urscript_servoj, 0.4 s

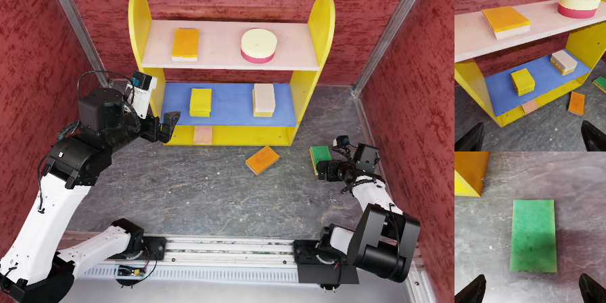R joints -19 66 27 -13 -17 -18, 281 -355 77, 64 7 -77, 9 -100 -1, 90. L joints -25 52 78 -49 0 0, 248 184 404, 83 -40 -40, -44 -90 -1, 91. Camera -191 22 923, 53 -1 -85, 2 -100 2
servoj([-0.3360, 1.1586, 0.4720, -0.2290, -0.2939, -0.3174]) # right
rq_move(4) # right
servoj([-0.4365, 0.9102, 1.3581, -0.8470, 0.0072, 0.0038]) # left
rq_move(2) # left

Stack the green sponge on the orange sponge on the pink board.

servoj([-0.3205, 1.2029, 0.4537, -0.1706, -0.2783, -0.3022]) # right
rq_move(19) # right
servoj([-0.4370, 0.9237, 1.3702, -0.8625, 0.0089, 0.0041]) # left
rq_move(0) # left
